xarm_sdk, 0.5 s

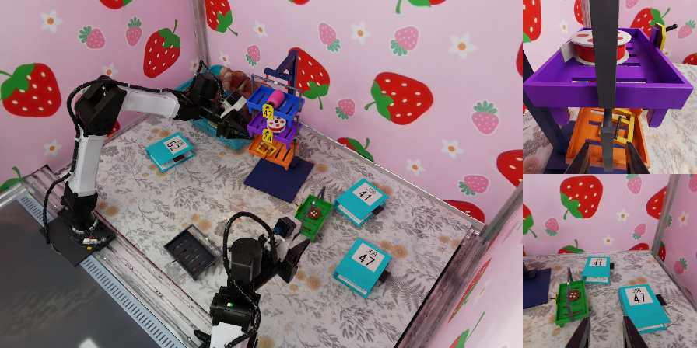R 252 -274 228, 98 -9 -17, -10 -100 0, 29. L 469 68 188, 23 -95 -22, -97 -24 0, 31. Camera -173 -534 1025, 49 43 -76, 65 -76 -1
right.set_servo_cartesian([252.1, -273.5, 227.7, 179.6, -80.2, -5.1])
right.set_gripper_position(261)
left.set_servo_cartesian([469.2, 68.4, 188.3, -179.8, -77.5, -76.5])
left.set_gripper_position(275)

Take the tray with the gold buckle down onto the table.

right.set_servo_cartesian([252.1, -273.4, 227.8, 179.6, -80.1, -5.0])
right.set_gripper_position(268)
left.set_servo_cartesian([469.2, 68.4, 188.0, -180.0, -77.5, -76.4])
left.set_gripper_position(0)
